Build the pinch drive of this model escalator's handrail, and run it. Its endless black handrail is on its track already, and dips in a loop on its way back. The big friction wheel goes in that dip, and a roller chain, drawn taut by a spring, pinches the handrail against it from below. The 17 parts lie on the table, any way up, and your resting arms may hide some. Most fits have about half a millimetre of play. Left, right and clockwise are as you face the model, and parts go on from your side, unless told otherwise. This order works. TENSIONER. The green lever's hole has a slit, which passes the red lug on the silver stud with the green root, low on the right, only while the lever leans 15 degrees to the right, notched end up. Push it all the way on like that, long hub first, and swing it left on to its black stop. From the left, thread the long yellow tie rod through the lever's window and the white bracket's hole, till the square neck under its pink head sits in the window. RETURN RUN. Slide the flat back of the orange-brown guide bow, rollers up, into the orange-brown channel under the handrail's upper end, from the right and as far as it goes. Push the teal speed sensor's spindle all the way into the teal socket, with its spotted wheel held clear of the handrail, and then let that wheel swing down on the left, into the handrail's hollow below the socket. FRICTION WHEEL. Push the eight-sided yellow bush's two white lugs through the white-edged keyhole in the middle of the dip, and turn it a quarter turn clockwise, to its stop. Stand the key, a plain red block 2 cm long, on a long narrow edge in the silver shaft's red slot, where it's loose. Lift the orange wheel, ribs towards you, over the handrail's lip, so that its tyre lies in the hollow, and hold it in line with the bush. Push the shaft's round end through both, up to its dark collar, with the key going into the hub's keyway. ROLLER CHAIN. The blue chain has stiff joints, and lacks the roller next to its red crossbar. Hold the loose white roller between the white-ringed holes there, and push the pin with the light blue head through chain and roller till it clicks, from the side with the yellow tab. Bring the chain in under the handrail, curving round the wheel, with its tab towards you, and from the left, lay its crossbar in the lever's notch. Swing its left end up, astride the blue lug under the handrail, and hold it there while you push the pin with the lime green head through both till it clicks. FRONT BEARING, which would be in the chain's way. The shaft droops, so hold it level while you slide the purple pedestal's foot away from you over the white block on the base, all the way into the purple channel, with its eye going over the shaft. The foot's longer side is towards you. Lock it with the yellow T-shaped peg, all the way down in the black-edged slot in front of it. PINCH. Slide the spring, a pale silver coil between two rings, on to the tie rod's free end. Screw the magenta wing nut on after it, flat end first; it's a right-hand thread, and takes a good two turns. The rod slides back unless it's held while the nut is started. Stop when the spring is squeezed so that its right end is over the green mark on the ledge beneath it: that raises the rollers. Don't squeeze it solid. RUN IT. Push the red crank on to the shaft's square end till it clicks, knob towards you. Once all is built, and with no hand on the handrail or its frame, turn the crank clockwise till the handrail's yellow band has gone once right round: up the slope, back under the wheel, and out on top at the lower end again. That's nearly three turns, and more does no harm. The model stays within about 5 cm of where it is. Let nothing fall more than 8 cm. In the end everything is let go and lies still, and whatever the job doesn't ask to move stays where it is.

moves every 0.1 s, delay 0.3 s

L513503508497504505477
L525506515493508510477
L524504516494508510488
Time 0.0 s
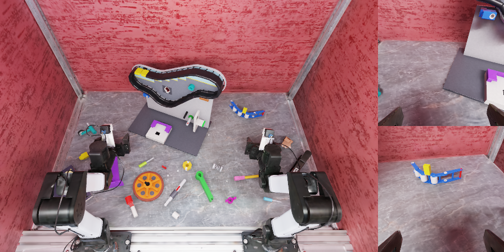C556 R581716381508531595600498492091 L427714381507528596600492495092

L527504517493509513500
L528508516491510515500
L525507513492508513500
L528507512492510515500
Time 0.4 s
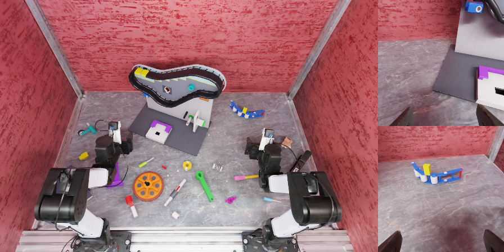C556 R581716381508531595600498492091 L434715385512533593599497488069

L530509510491511518500
L524507509492509515500
L528506507492510516500
L529508504492511517500
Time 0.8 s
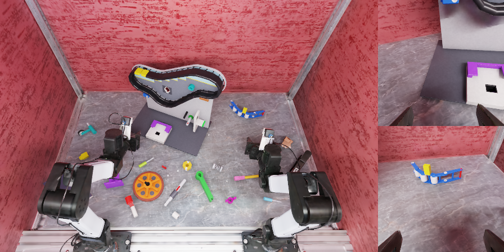C556 R581716381508531595600498492091 L443717389518542589597508477069

L539508504491514520500
L542507502491516521500
L539506499491516522500
L537507495491516522500
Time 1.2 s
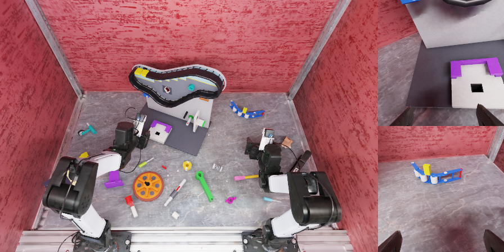C556 R581716381508531595600498492091 L454718391522551583591519464069

L535508491491517523500
L534508489492517523500
L533507487492518523500
L532506486493518523500
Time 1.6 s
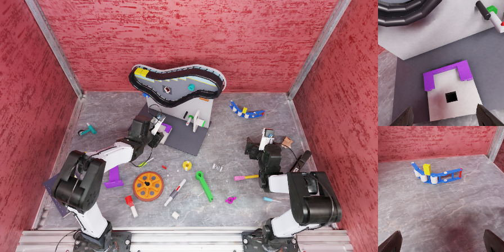C556 R581716381508531595600498492091 L468718392526561575578532447069

L530506484493518523500
L529506482494518523500
L527506479494519522500
L525505478494519522500
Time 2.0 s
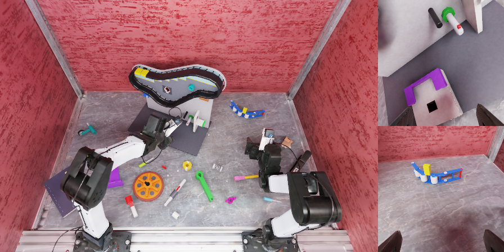C556 R581716381508531595600498492091 L481718388527571565559542431069

L524504478494519522500
L523503478495520522500
L522503476495520522500
L519504474495520522500
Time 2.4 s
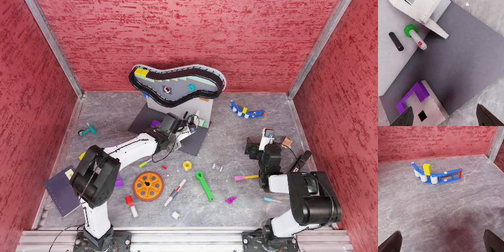C556 R581716381508531595600498492091 L491719383525579556535547419069

L518504473495521522500
L516504473495521522500
L515503472495521522500
L513502472496521521500
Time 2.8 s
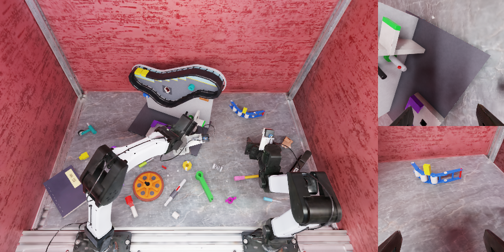C556 R581716381508531595600498492091 L500718376521585549508548413069

L511502470496521521500
L510503470496522521500
L509502471496522522500
L508502471496522522500
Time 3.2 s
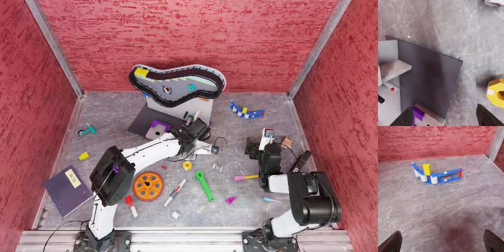C556 R581716381508531595600498492091 L507718368515590542481544412069

L506501470496522522500
L505500469496522521500
L503500469496522521500
L502499469496523522500
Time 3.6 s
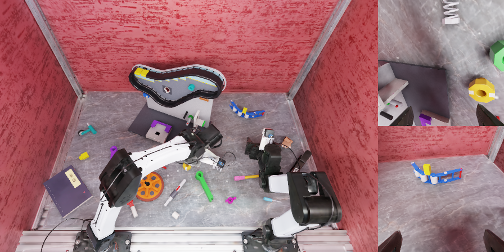C556 R581716381508531595600498492091 L513718360509593537455536418069

L500499469496523522500
L499499469496523522500
L497499469496523522500
L496499470496522522500
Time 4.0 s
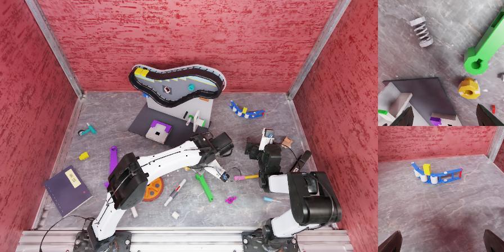C556 R581716381508531595600498492091 L517716351502594533433526430069

L493500478497516518500
L491502482497514516500
L490504484498514516500
L491508490498511513500
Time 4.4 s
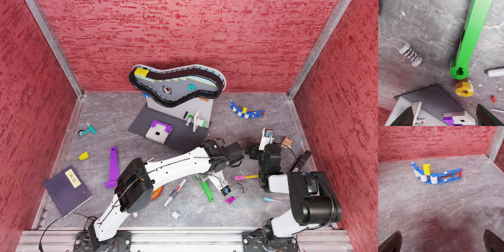C556 R581716381508531595600498492091 L520715343495595531417513446069

L492510494499508510500
L491511499499504508500
L490512501499502507500
L490513502499502506500
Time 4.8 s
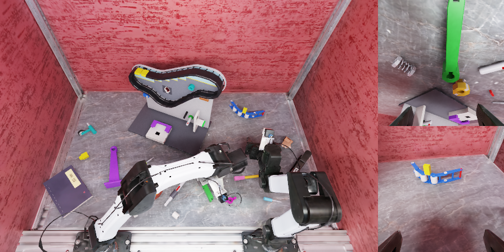C556 R581716381508531595600498492091 L520716340489594531410504456069

L490515502499501506500
L491514502499501506500
L492510502499501505500
L492508502499501505500
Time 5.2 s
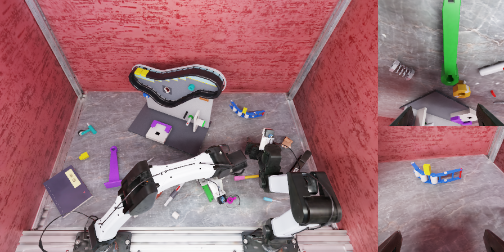C556 R581716381508531595600498492091 L519717339489594531409503458069

L491507502499500505500
L491506501499500505500
L490506501499500506500
L490506501499500506500
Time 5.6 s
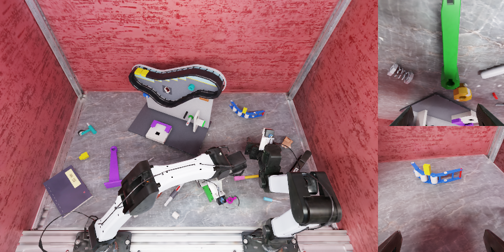C556 R581716381508531595600498492091 L520719340489594531409502459069

L491506500499500505500
L492504500499500504500
L495501499
L497500499
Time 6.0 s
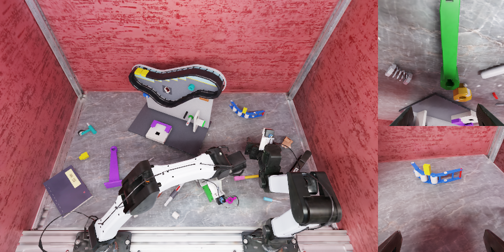C556 R581716381508531595600498492091 L519720340488594531409501459069

hold
hold
hold
hold
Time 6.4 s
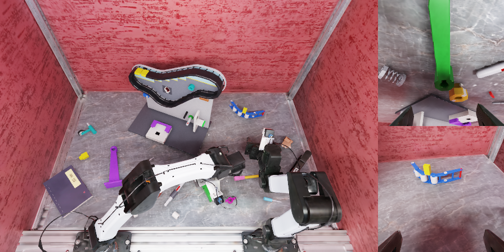C556 R581716381508531595600498492091 L517721340484594530409498459069

L500502501
L500504501
L499508503501499500500
L500510504
L501512506
L501514508501498499500
L502515509502497498500
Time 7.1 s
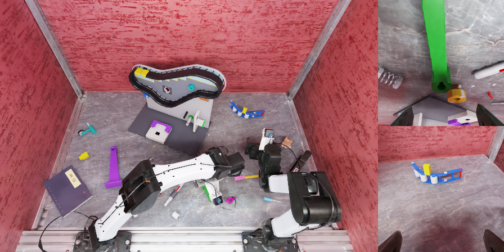C556 R581716381508531595600498492091 L516722340483594530409497460069

L502516509502497498500
L501516508502498498500
L503513508501499498500
L503511507501499497500
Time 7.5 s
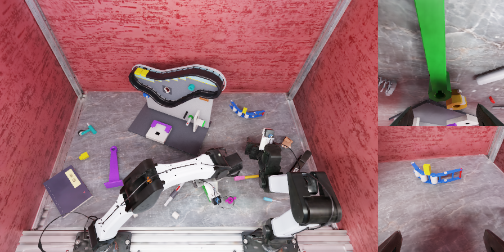C556 R581716381508531595600498492091 L515726341481594530409495458069

L504507506501499497500
L504506504
L504506504
L503508505
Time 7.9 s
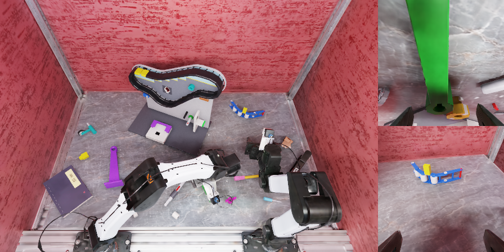C556 R581716381508531595600498492091 L514731343481593530410495457069

L502509505
L502507504
L503504502
L504502501
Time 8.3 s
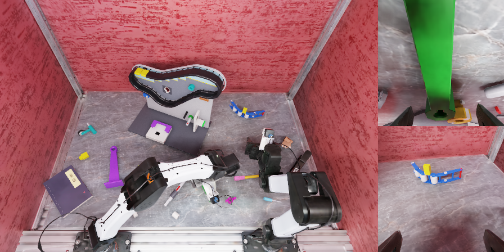C556 R581716381508531595600498492091 L514733344481593530410496456069

L504501502
L504500501
L503500501
L502500500
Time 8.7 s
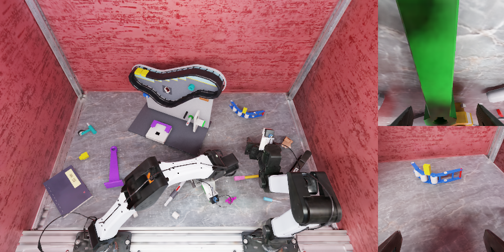C556 R581716381508531595600498492091 L514734344481593530410496456069

hold
L501500500500500500460
L500500500500500500460
L500500499500500500460
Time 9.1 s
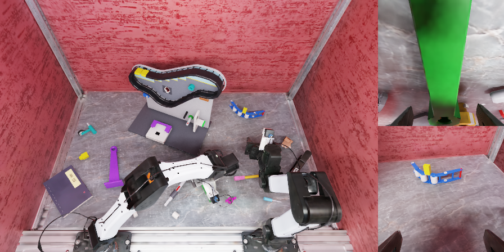C556 R581716381508531595600498492091 L515734345482593531410497456069

L500500499500500500470
L500500499500500500471
L500500499500500500471
L500500500500500500471
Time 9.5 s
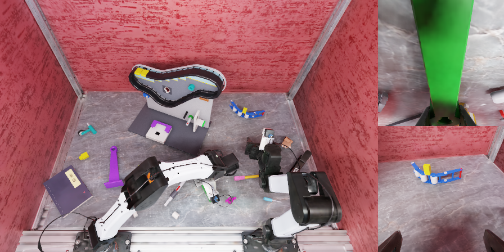C556 R581716381508531595600498492091 L515734345482593531410498456030

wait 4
L500485500
L501469500
L509457498502499494490
L519449497505497487490
L524455495507495481490
L530455495509493475490
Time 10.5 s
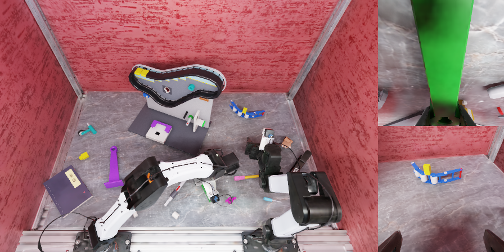C556 R581716381508531595600498492091 L515732345482593531410497456030

L536457495509493471490
L538461496509492469490
L537465501508490468490
L536467505508489467490
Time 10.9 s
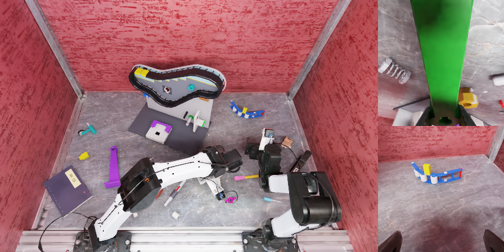C556 R581716381508531595600498492091 L519724345492593535412510453030

L534467511507487467490
L533466516507486466490
L531465521507485465490
L528465523507485465490
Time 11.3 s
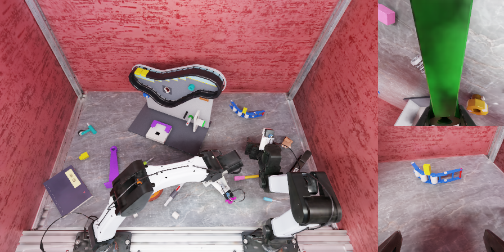C556 R581716381508531595600498492091 L526721344508591540421531447030

L525464527507484464490
L523463531507483464490
L520462533507483463490
L519460534507483463490
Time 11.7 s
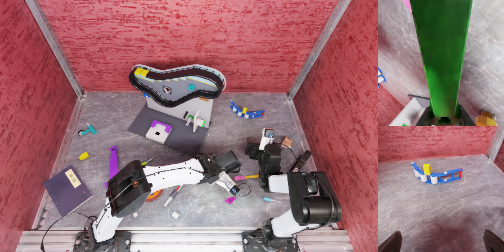C556 R581716381508531595600498492091 L531721347522586546437549440030

L516459534507484463490
L515456536508484462490
L511455536508484462490
L509454536508484462490
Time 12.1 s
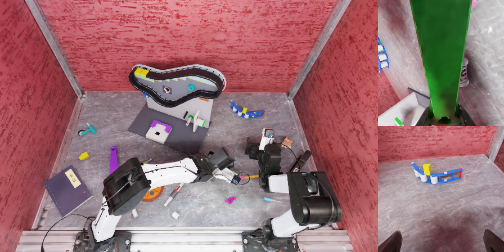C556 R581716381508531595600498492091 L532723354532579553459562433030

L507453536508484461490
L505451536509484461490
L501451535509484461490
L498450535509484461490
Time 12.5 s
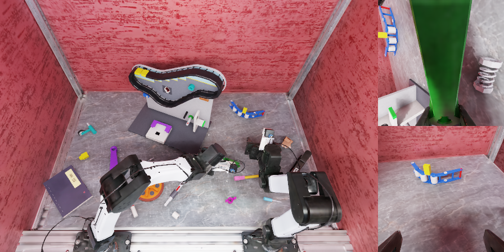C556 R581716381508531595600498492091 L530724363539570560485569429030

L495451534509484461490
L492452533510484461490
L489455532510484461490
L486458531509484461490
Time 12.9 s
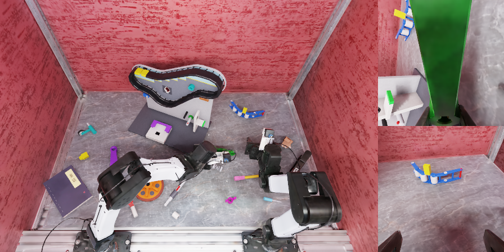C556 R581716381508531595600498492091 L526725371543559568513571430030

L482463530508484461490
L478469529508484462490
L475478525506484464490
L475486522505485466490
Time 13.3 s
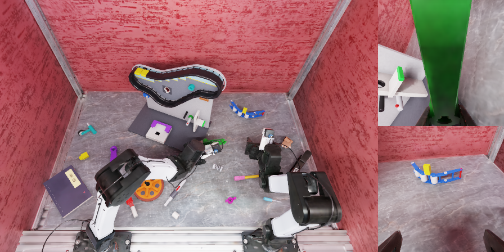C556 R581716381508531595600498492091 L518725378543548577541565436030

L483485518505488472490
L482485516505489473490
L481484516506488473490
L484482514507490477490
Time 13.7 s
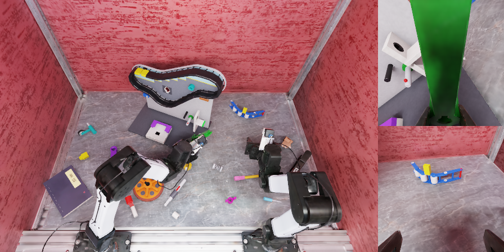C556 R581716381508531595600498492091 L508728383540539583565552445030

L485483514506491478490
L486485512506492480490
L490484511506493483490
L495483515506494486490
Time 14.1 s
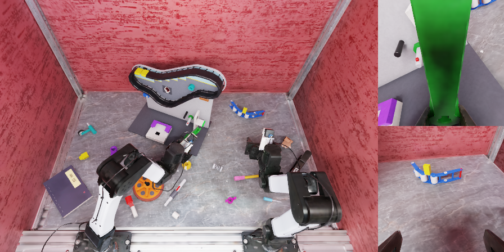C556 R581716381508531595600498492091 L501731386536534587578540452030

L501479519507496487490
L503476522508496488490
L504474521508497489490
L507472519509498489490
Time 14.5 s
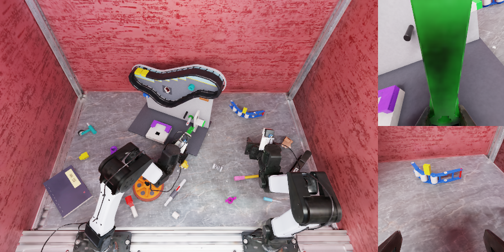C556 R581716381508531595600498492091 L497734387533533588584533456030

L509471518508499490490
L510473518508499491490
L509473519508499492490
L508476518507499493490
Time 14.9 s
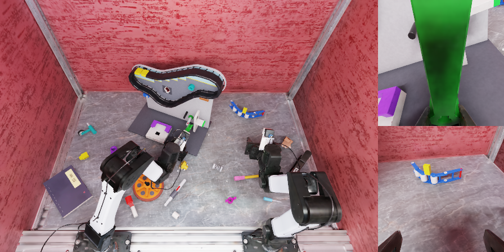C556 R581716381508531595600498492091 L496735390532532589585531458030

L506479514506500493490
L505480511506500494490
L505480510506500494490
L505480509506500494490
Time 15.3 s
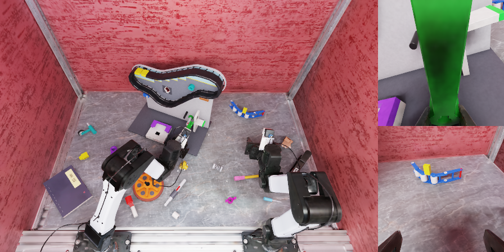C556 R581716381508531595600498492091 L498733393532530590586530459030

L505479509506499494490
L505478509506499494490
L504480509506499494490
L503483506505499495490
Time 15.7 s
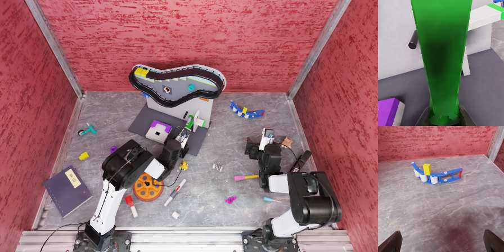C556 R581716381508531595600498492091 L498733393533530590586529459030

L501488504504500496490
L500493502502500498490
L500496501
L501498500
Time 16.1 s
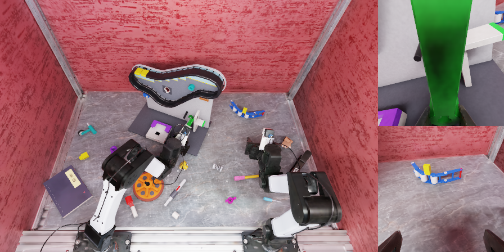C556 R581716381508531595600498492091 L499730395533526591587528460030

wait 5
L501499501
L501499502501500500490
L501500504
L500501504
L500503504
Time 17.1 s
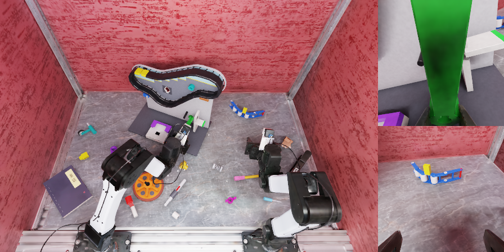C556 R581716381508531595600498492091 L499728396534523591588527461030

L499505503
L499507503
L498508502
L498510502498499502490
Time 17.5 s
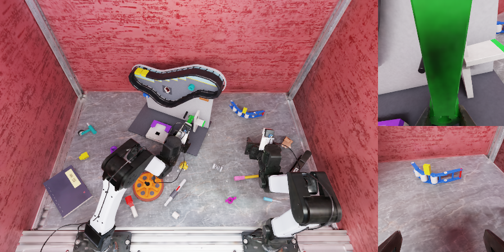C556 R581716381508531595600498492091 L500726397534521592588526461030

L497511502498499503490
L497512502498499503490
L497513501498499503490
L496514501497499503490
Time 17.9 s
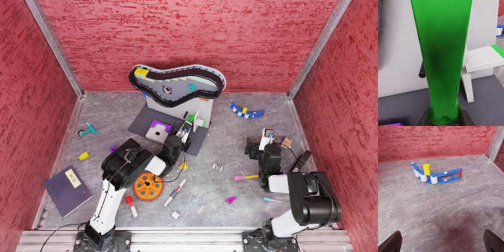C556 R581716381508531595600498492091 L501725398534520592589526461030

L497514501497499503490
L497514502497499503490
L497514502497499503490
L500500500500500500490
hold
L500500499
L499500498
hold
L499502495
L500505491499501501490
L498506488
L496508486498500502490
L494507487
L494504488
L494502488500499501490
